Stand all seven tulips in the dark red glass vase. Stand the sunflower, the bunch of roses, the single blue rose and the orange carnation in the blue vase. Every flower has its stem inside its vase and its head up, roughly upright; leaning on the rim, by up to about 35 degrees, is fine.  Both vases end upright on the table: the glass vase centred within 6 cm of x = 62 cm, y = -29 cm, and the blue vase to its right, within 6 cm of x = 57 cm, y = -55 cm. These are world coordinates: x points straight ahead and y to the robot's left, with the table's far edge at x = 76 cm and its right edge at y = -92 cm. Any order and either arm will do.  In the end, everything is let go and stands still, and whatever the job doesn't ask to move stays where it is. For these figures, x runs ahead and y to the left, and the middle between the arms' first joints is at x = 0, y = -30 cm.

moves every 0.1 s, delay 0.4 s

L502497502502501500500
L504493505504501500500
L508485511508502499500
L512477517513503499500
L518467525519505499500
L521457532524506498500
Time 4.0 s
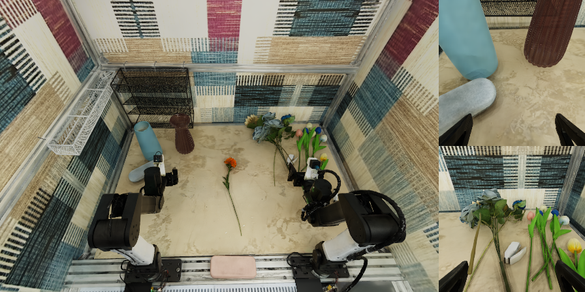C551 R592689378499510600600500501093 L435702380495547588600502505092

L523447537528506497500
L524440539531506497500
L522442534529506497500
L519447529526506497500
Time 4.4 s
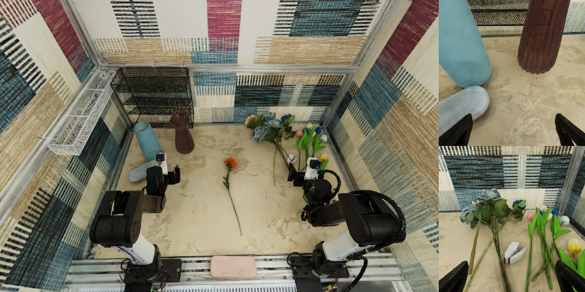C551 R592689378499510600600500501093 L439700383498540591600501501092

L514457521521505497500
L511465515517504498500
L508476509512503498500
L506483506508502499500
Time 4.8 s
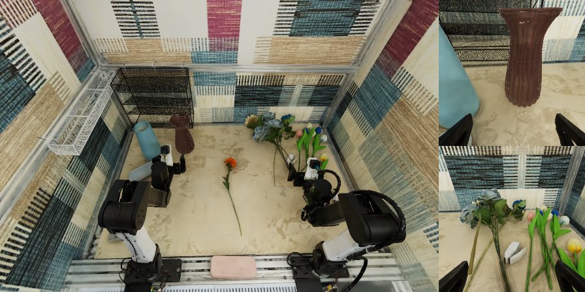C551 R592689378499510600600500501093 L446689394504519598600500495092

L505487504506502499500
L504489504505502499500
L504490504505502499500
L504490504504501499500
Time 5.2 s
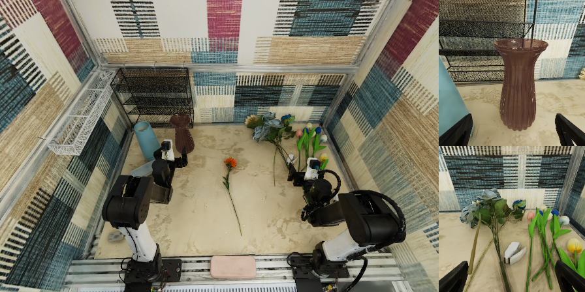C551 R592689378499510600600500501093 L448682398507507600600500493092

L503492503503501499500
L502494501
L501497500
hold
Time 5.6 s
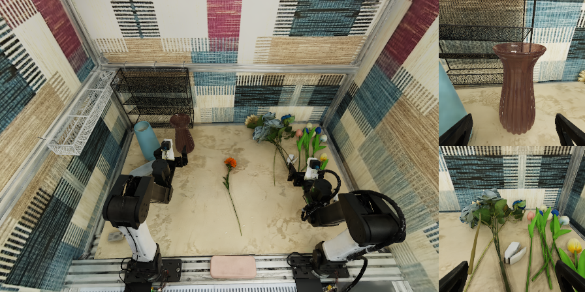C551 R592689378499510600600500501093 L448680398508504600600500492092

hold
hold
L501500504
L501500508
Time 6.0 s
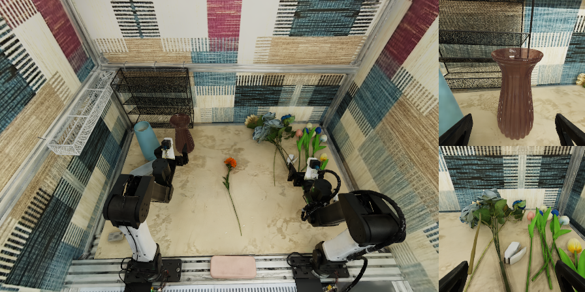C551 R592689378499510600600500501093 L449679399509502600600499491092

L503501519
L504505527
L505508536
L505511541496499500500
L505513542495499500500
L505515542495499501500
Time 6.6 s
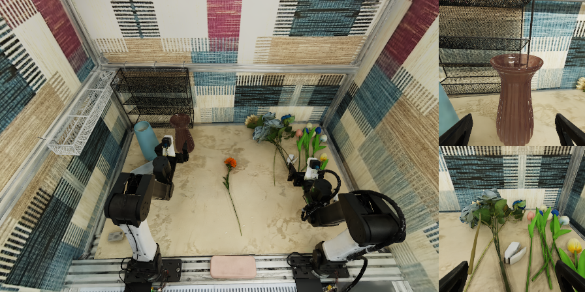C551 R592689378499510600600500501093 L450676402509499600600499491092

L503517537494499501500
L502517534494499501500
L500517526493498501500
L500517521493498501500
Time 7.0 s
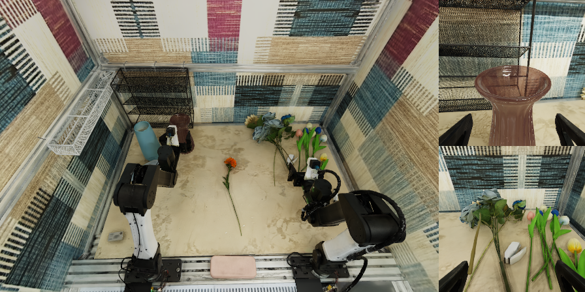C551 R592689378499510600600500501093 L452675416510496599599499490092

L499517514493498501500
L498517510494498501500
L497517505494498501500
L497516503495498501500
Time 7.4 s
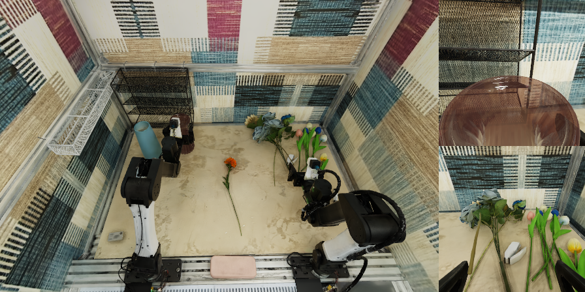C551 R592689378499510600600500501093 L454675427510496599599499490092

L497514502495498501500
L497513502496498501500
L497513502496498501500
L497511501496498501500
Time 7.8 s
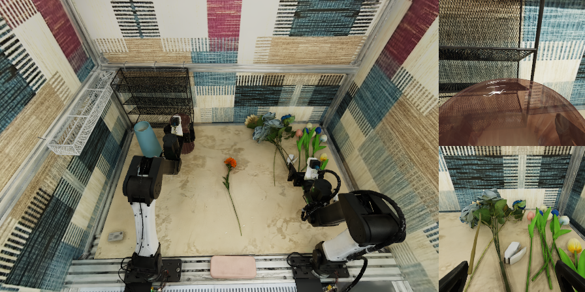C551 R592689378499510600600500501093 L454676430511498599599499489092

L498508501497499501500
L498503500
hold
hold
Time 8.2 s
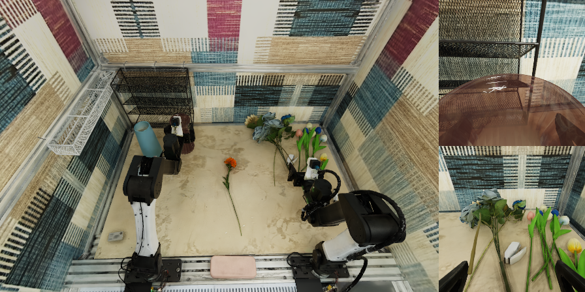C551 R592689378499510600600500501093 L454678430510500600600499490092

hold
hold
L500499500501500500460
L500499500501500500460
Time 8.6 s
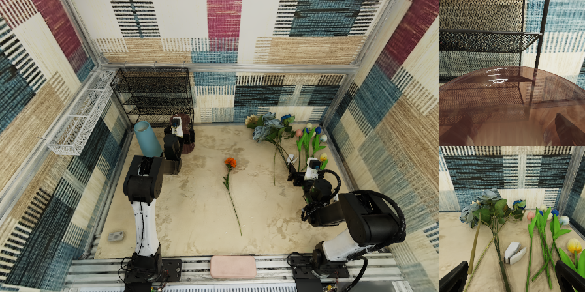C551 R592689378499510600600500501093 L454679430509502600600499491092

L500498500501500500460
L501499500500501500460
L502499500500501499460
L502499500500501499460
hold
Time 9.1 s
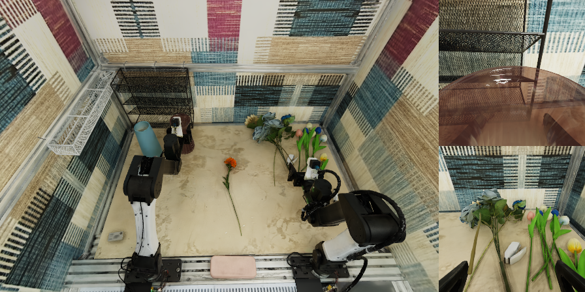C551 R592689378499510600600500501093 L453679430508502600600499492066

hold
L501496499
L501493497
L501485494
L502477491
L501466487
L501456482
L501445481504500499490
L501435481507500499490
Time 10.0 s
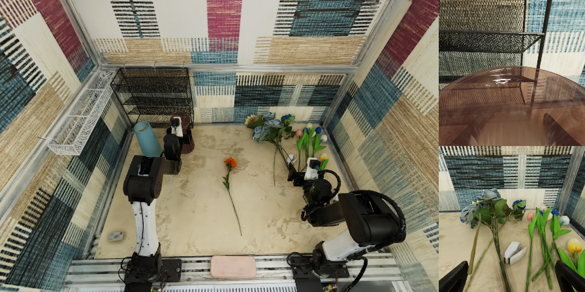C551 R592689378499510600600500501093 L453679430508503600600500492066

L501426483511500499490
L501419484514500498490
L501416487518500498490
L501413489521500498490
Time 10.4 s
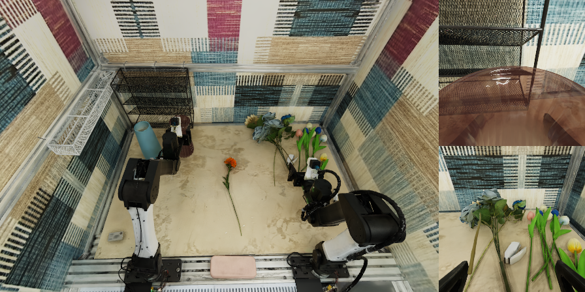C551 R592689378499510600600500501093 L453679426509514599600500491066

L501416492522500498490
L501420494522500498490
L501423495522499498490
L501423495523499497490
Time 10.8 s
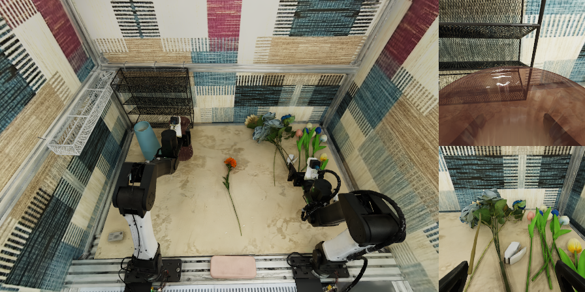C551 R592689378499510600600500501093 L453678423509522597600500491066

L501421496524499497490
L500420496524499497490
L499422496524499497490
L499429497522499498490
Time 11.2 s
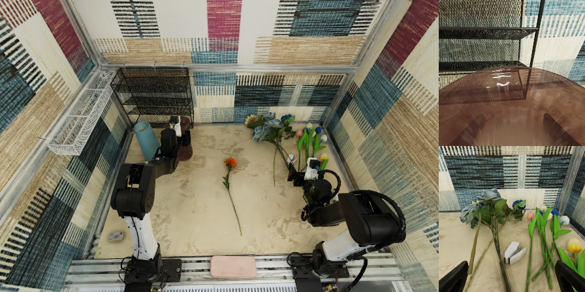C551 R592689378499510600600500501093 L453677422509524597600500491066

L499443499520499498490
L499459501515499498490
L499475502511500499490
L499484502507500499490
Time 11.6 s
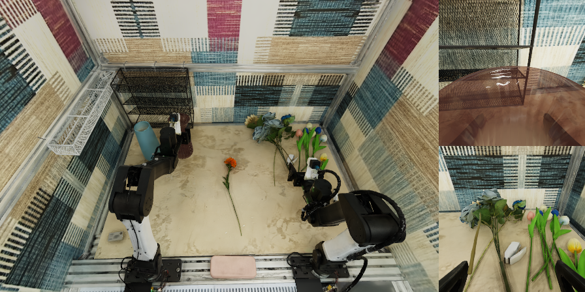C551 R592689378499510600600500501093 L454670421509518598600499491066

L499487502506500499490
L499490502504500500490
L500494502
L500497502
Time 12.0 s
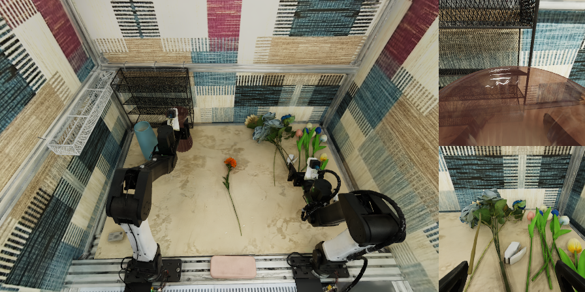C551 R592689378499510600600500501093 L454660421509508599600499491066

L500498502
L500499501
L500500501
hold
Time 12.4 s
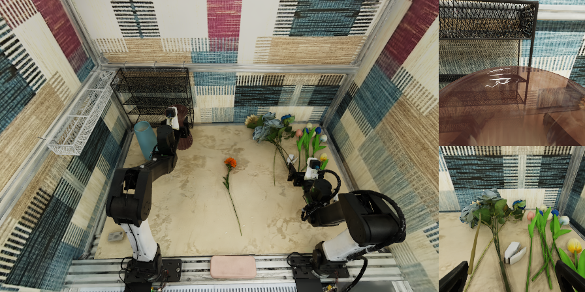C551 R592689378499510600600500501093 L454658421509504600600499491066

hold
hold
hold
L500502501
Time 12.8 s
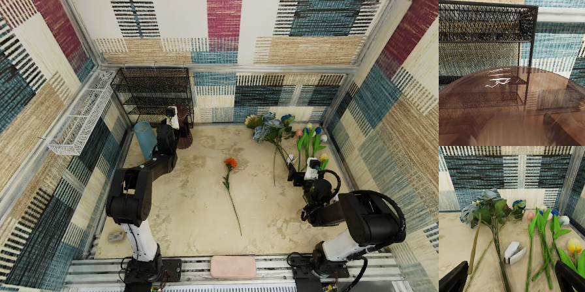C551 R592689378499510600600500501093 L454657421509503600600499491066

L500502501
L500502500
L500503500
L500503500
L500503500
L506503500499501500490
L510503501499502500490
L522503501499505500490
L533503502499507500490
L547505505499510500490
L556508507498512500490
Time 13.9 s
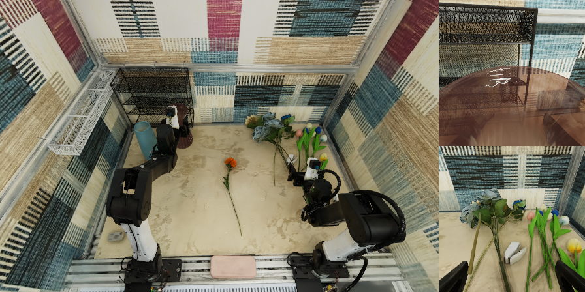C551 R592689378499510600600500501093 L454657421509502600600499491066

L561513511497513500490
L562515513497513501490
L560517517496511501490
L558517519496510501490
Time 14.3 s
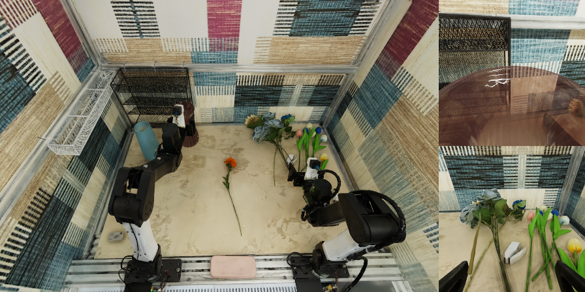C551 R592689378499510600600500501093 L464654422516500599599499484066

L556519520495510502490
L553520520495509502490
L546523518495508502490
L541526516495507502490
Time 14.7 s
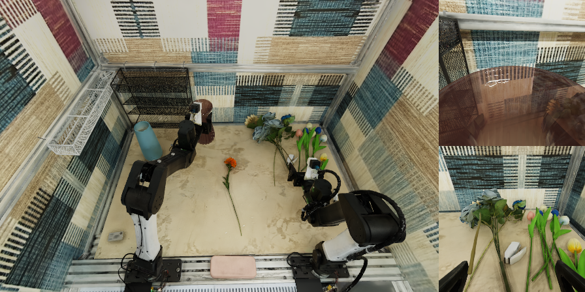C551 R592689378499510600600500501093 L484654426529498596596499471066

L531531511495505503490
L524534509495504503490
L514537505495503503490
L508536503496502502490
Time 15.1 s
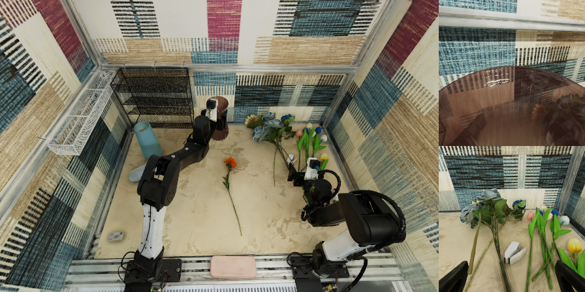C551 R592689378499510600600500501093 L501656433537498593593499463066

L504533501497502502490
L503529500
L502525499
L502525498
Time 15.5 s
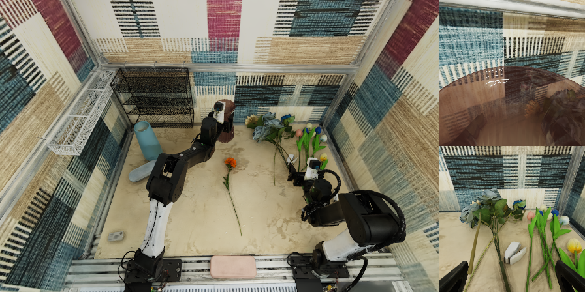C551 R592689378499510600600500501093 L507664436540501592592499460066

L501527497
L501529497
L501530496
L501530496
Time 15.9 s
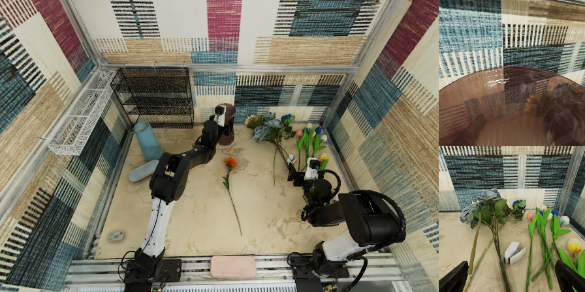C551 R592689378499510600600500501093 L508669437540502591592499460066

L500528496
L500527496
L501524496
L501522496
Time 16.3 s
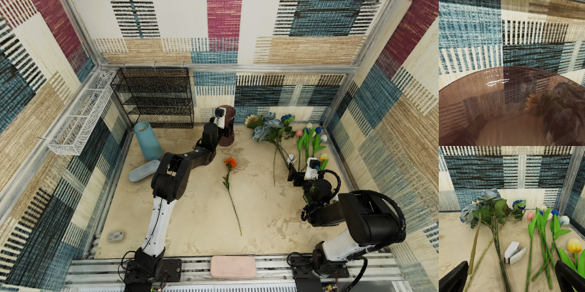C551 R592689378499510600600500501093 L508673437540501591591499460066

L500520496
L500519496
L500519496
L501519496
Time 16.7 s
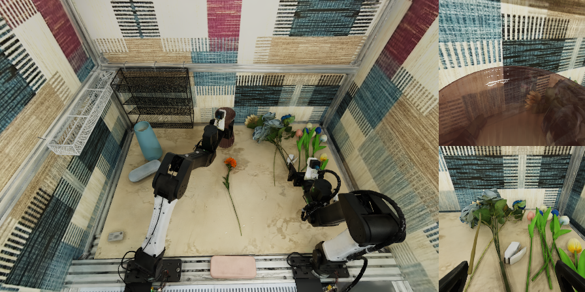C551 R592689378499510600600500501093 L508675437540501591591499460066

L500519497497501501490
L500514498
L500507499
L500503500
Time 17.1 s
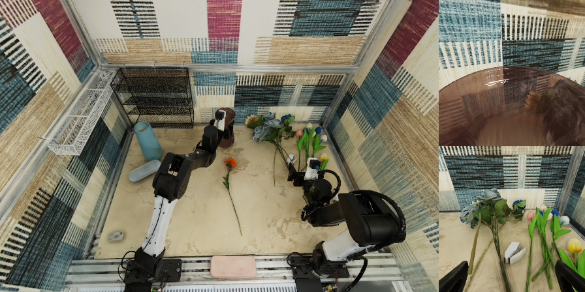C551 R592689378499510600600500501093 L508676436541501591591499459066

L500503500
L500503500
L500503500
L500503500
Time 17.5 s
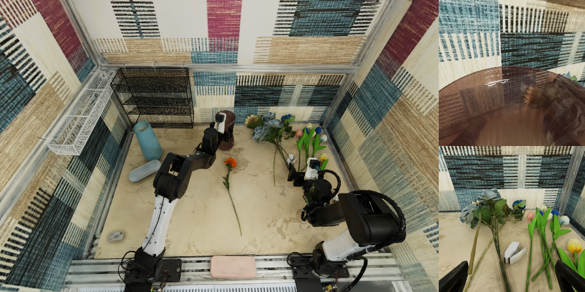C551 R592689378499510600600500501093 L508679436542502591591499459066

L500503500
L500503500
L500503500
L500503500
L500503500
L500503500499500501528
L500503500499500501528
L500503500499500501524
L500516500494500503500
L500523501491500504500
L500524501491500504500
L499524497491500504500
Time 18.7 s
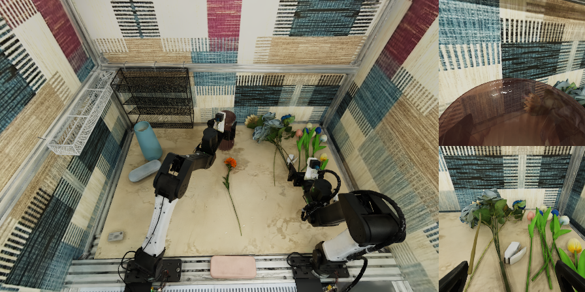C551 R592689378499510600600500501093 L508675436541495591591499458092

L498522494491500504500
L494521485492500504500
L490518477493500503500
L485512467495500502500
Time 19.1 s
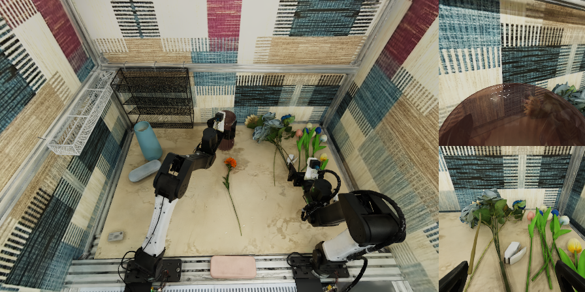C551 R592689378499510600600500501093 L508674436541494591591499458092

L483504462
L479500457499499501500
L477497456
L469496456500497500500
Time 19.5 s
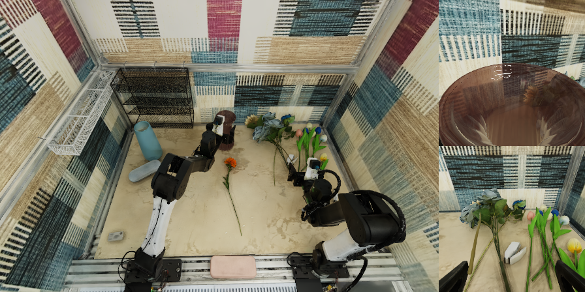C551 R592689378499510600600500501093 L506680431542501591591499458092

L462496458500495500500
L451496461500492500500
L439496465500488500500
L429495467500486500500
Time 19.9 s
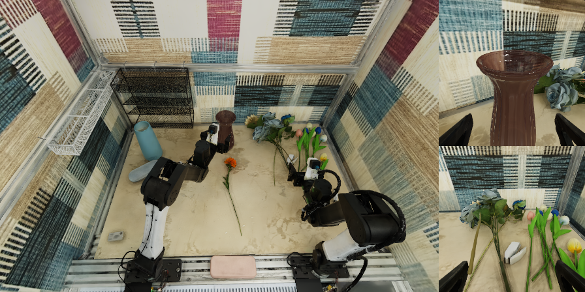C551 R592689378499510600600500501093 L500680417541502591591499459092

L425495467499484500500
L423496469499483500500
L424498471498483500500
L426503476497483501500
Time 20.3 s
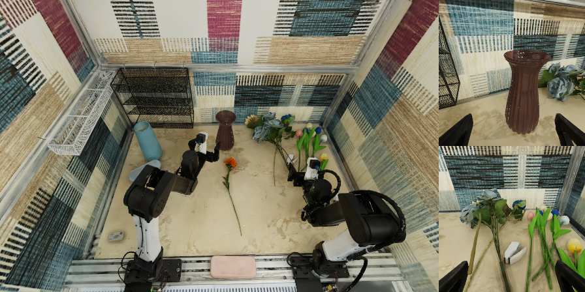C551 R592689378499510600600500501093 L486676403536501593593499464092

L427508480496483501500
L430512487495483500500
L432516492494483500500
L436517496494484500500
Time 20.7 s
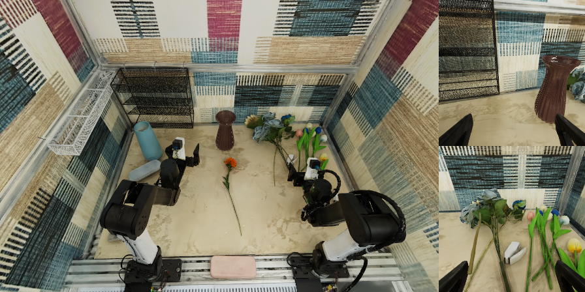C551 R592689378499510600600500501093 L462671393519498598598499481092

L438517497494484499500
L446518498494486499500
L454518500494488498500
L467517502494492498500
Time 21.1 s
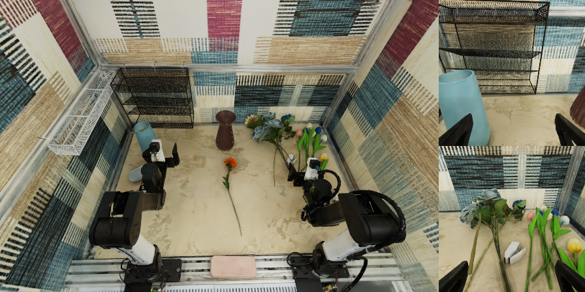C551 R592689378499510600600500501093 L438669390499496600600500501092

L475518503494494498500
L486519502494496498500
L492521502493498498500
L495520502493499498500
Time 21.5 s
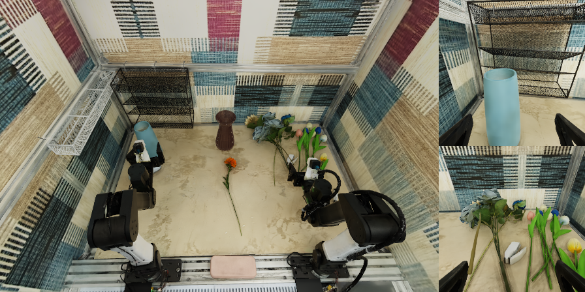C551 R592689378499510600600500501093 L421669389484496599599500516092

L495519502494499498500
L495519502493499498500
L496519502493499498500
L497517501494499498500
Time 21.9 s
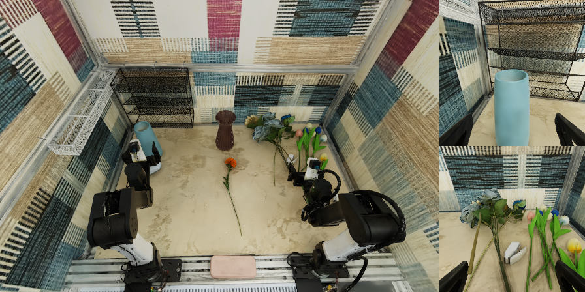C551 R592689378499510600600500501093 L417668389480496598598500520092

L498513501495499498500
L498509500497499498500
L499504500
hold
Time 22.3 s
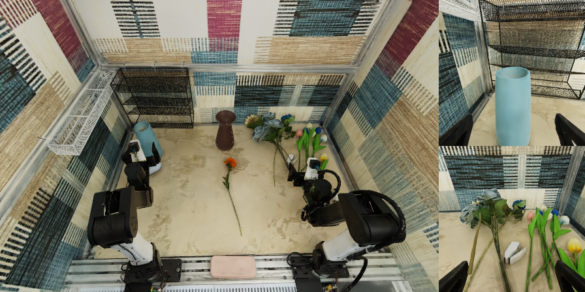C551 R592689378499510600600500501093 L416670389480498598598500520092

hold
hold
hold
L499499504
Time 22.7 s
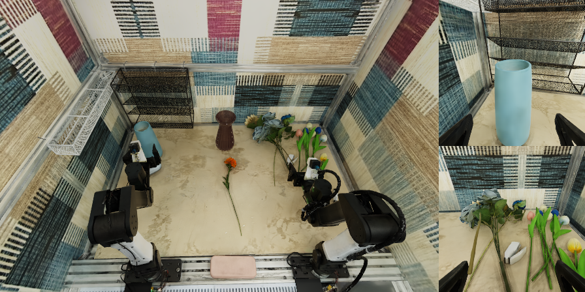C551 R592689378499510600600500501093 L416673389480502598598499520092

L498499507
L496498517
L495498524
L493498532
L492500536
L493501537
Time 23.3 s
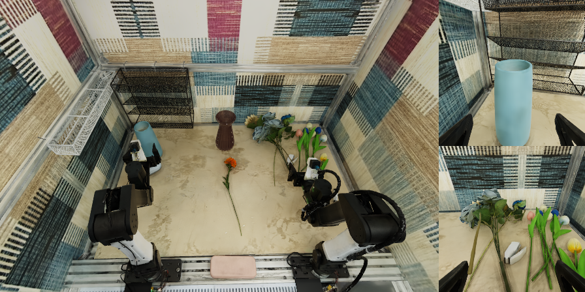C551 R592689378499510600600500501093 L415673391480502598598499520092

L493502536
L494503532
L495504529
L497505522
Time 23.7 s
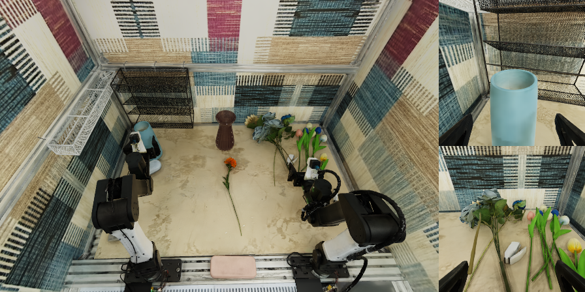C551 R592689378499510600600500501093 L413672402480501598598499520092

L498506518
L499506512
L500505509
L501504504
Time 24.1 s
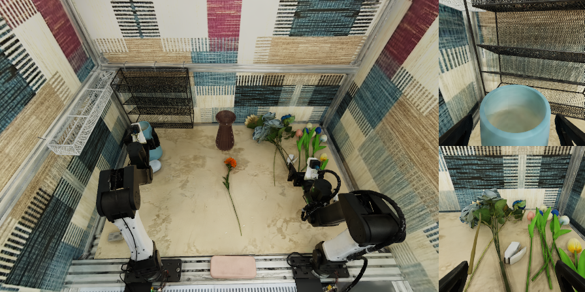C551 R592689378499510600600500501093 L410671413479500598598499521092

L502503502
L502502501
L502502501
L502502501
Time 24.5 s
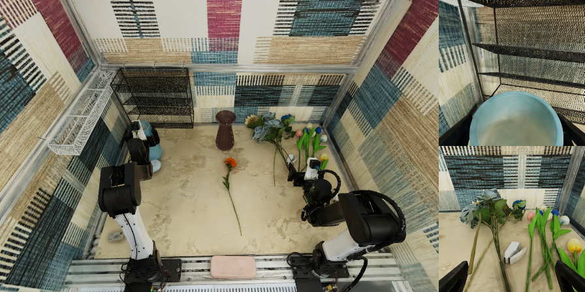C551 R592689378499510600600500501093 L409672417479501598598499521092

L502501501
L502501501
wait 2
L500500500500501501460
L500500500500501501460
L500500500500500501460
L501500500500500501460
L501500500500500500460
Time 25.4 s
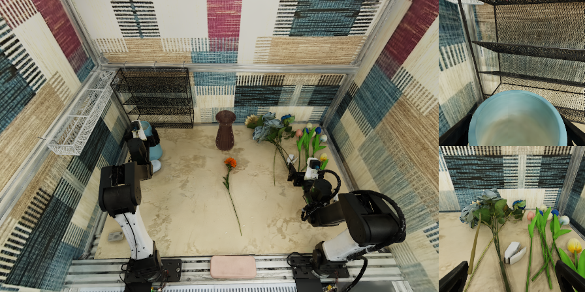C551 R592689378499510600600500501093 L409673417479502598598499521084

hold
hold
L500496500
L500492500
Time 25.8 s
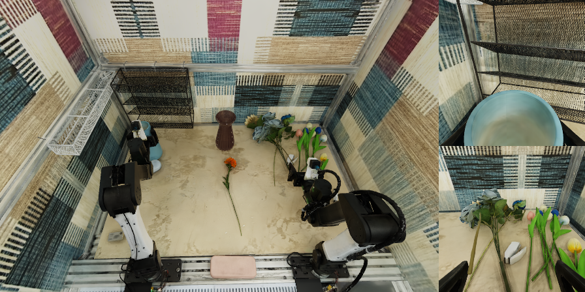C551 R592689378499510600600500501093 L410673417479502598598499521077

L500481500
L500470499
L500456498
L501442496
L501432496505501501490
L501422496509501502490
L501419496513501503490
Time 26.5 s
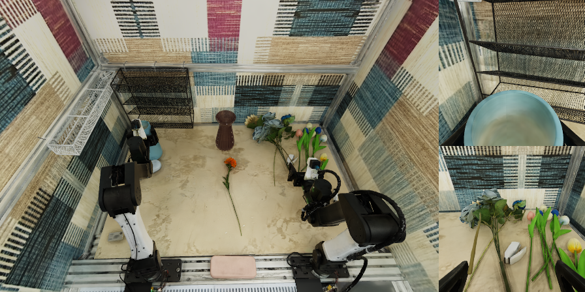C551 R592689378499510600600500501093 L410672418479505598598499521077

L501415496517500504490
L501419496519500504490
L501423497520500504490
L501425497520500504490
